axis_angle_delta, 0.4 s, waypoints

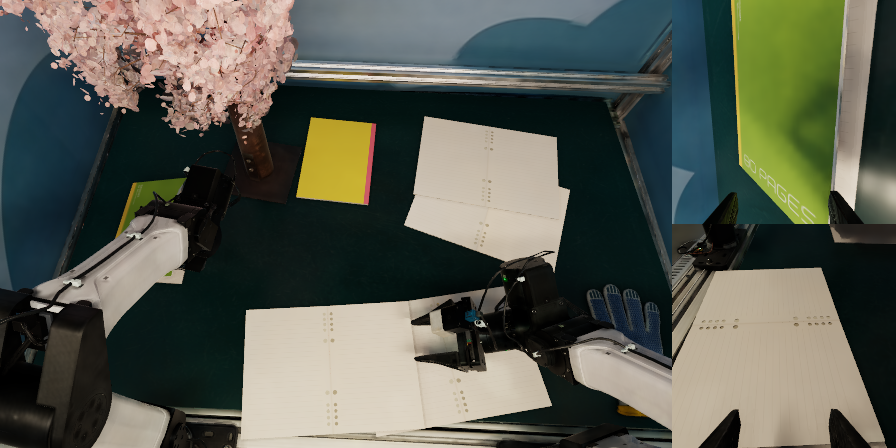R 172 -81 70, -6 90 -43, 100 6 -1, 55. L 311 367 73, 25 59 -76, 0 -79 -62, 55. Camera 5 54 781, 46 2 -89, 5 -100 1

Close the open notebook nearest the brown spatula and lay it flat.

right position: 0.0 0.0 -0.2; rotation: -0.46 0.87 -0.17 0.7; gripper: 5.6
left position: -0.3 -0.8 -0.1; rotation: -0.94 0.33 -0.12 2.2; gripper: 5.5
